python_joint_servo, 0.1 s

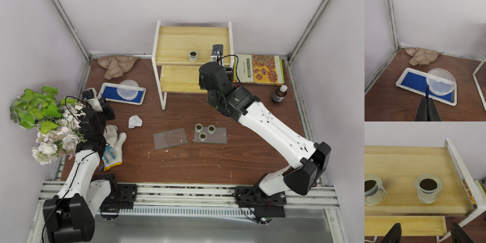R joints 45 85 86 -30 43 18, 375 -98 345, 92 -4 -38, -3 -100 4, 59. L joints 6 51 23 13 0 -5, 334 344 199, 96 11 -26, 13 -99 8, 2. Camera -146 -8 949, 46 3 -89, 2 -100 -2
right.servo_j([0.781, 1.480, 1.506, -0.531, 0.742, 0.314])
right.gripper.move(0.059)
left.servo_j([0.108, 0.897, 0.409, 0.225, -0.004, -0.089])
left.gripper.move(0.002)

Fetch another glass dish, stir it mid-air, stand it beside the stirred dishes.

right.servo_j([0.776, 1.443, 1.497, -0.510, 0.721, 0.300])
right.gripper.move(0.058)
left.gripper.move(0.000)
